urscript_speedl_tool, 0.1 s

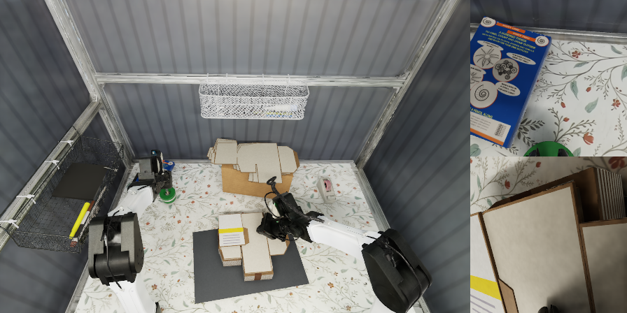R 91 824 410, -56 78 28, 78 61 -14, 0. L -297 759 608, -7 67 74, 100 0 9, 11. Camera 902, 0 72 69, 100 0 0

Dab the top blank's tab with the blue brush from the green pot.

speedl(in_tool([0.000, 0.002, 0.003, 0.00, 0.00, 0.00]), a=5) # right
rq_move(255) # right
speedl(in_tool([-0.015, 0.000, 0.017, 0.01, -0.05, 0.01]), a=5) # left
rq_move(255) # left
